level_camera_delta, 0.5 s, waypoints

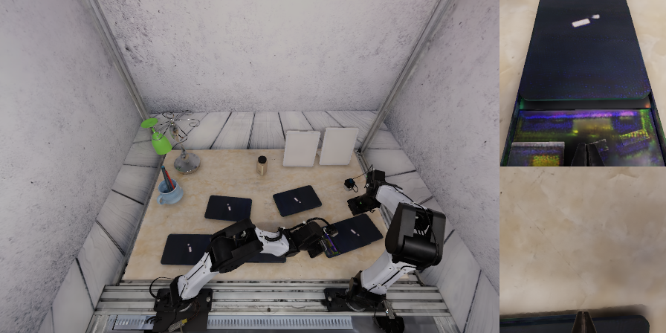R 447 839 465, -3 96 26, 95 -5 29, 0. L 293 872 329, 76 61 24, 30 0 -95, 0. Camera 891, -1 76 65, 100 1 0

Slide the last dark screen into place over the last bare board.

R585502502499497486500 L496508499499500503500
